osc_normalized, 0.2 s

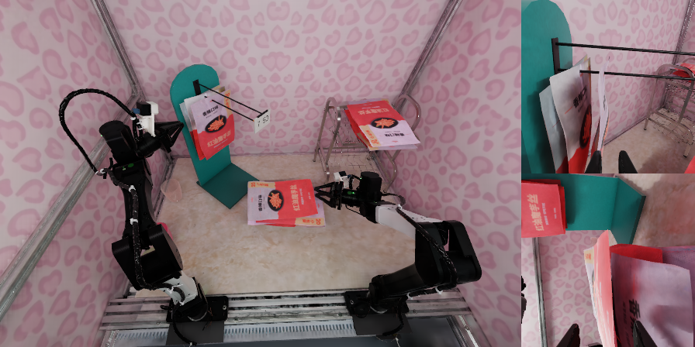R 350 -146 183, 42 87 -25, -5 -26 -96, 37. L 439 339 449, 75 -66 3, -66 -75 8, 14. Camera -145 95 870, 66 -2 -75, -3 -100 0

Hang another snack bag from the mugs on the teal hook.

[-0.018, 0.048, 0.002, -0.001, -0.005, 0.039, 0.24, 0.000, 0.000, 0.000, 0.000, 0.000, 0.000, 0.71]
